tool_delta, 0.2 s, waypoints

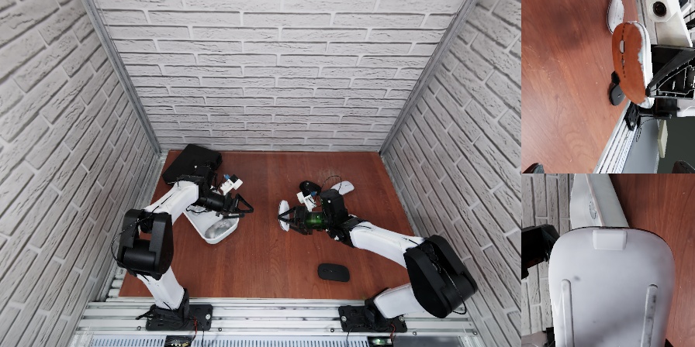R 94 745 397, -88 42 22, 44 90 3, 56. L -45 718 415, 90 43 -9, 40 -88 -27, 83. Camera 881, 1 77 63, 100 -1 0

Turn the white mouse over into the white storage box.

R496451487532506497493 L514537504477513499499
